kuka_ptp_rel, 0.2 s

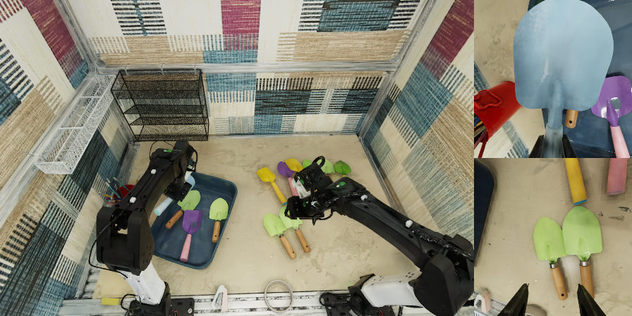R joints 31 78 62 -53 -7 28, 253 -129 136, 23 29 -93, 11 -96 -27, 50. L joints -12 98 84 -71 -18 16, 334 292 137, 13 29 -95, -42 -85 -32, 18. Camera -116 64 876, 64 -1 -77, -3 -100 -1

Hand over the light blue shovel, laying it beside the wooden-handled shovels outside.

R: PTP_REL {A1 -2.26, A2 -0.46, A3 -1.10, A4 3.35, A5 -5.36, A6 0.34}
R: GRIP(53.7)
L: PTP_REL {A1 0.48, A2 1.91, A3 4.56, A4 -2.39, A5 7.11, A6 -1.02}
L: GRIP(0.0)
